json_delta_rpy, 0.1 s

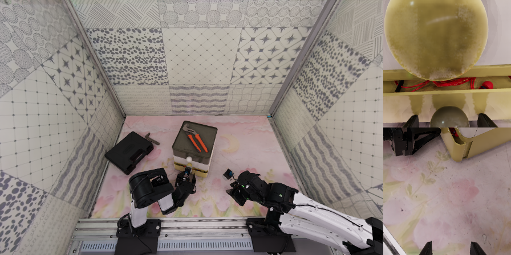R 135 -125 133, 39 44 -81, 74 -67 -1, 36. L 255 73 26, 88 -26 -39, -30 -95 -6, 55. Camera -101 57 878, 64 0 -77, -1 -100 0

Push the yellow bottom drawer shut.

{"right": {"grip": 0.40}, "left": {"position": {"x": 1.1, "y": -0.2, "z": 0.2}}}
